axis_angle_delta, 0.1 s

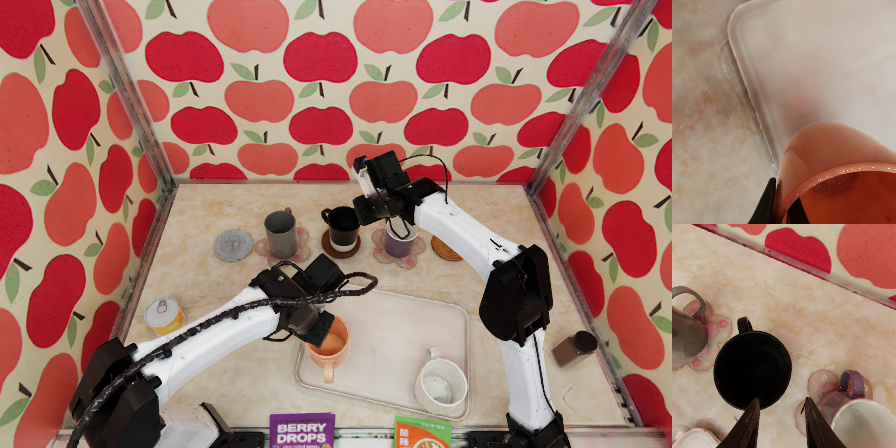R 496 -6 169, 57 29 -77, 46 -89 1, 35. L 208 113 122, 24 -14 -96, -50 -87 0, 8. Camera -129 82 879, 63 -2 -78, -1 -100 2

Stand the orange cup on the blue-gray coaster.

right gripper: 3.5
left position: 2.2 1.9 -0.1; rotation: -0.03 -0.01 1.00 2.6; gripper: 0.0
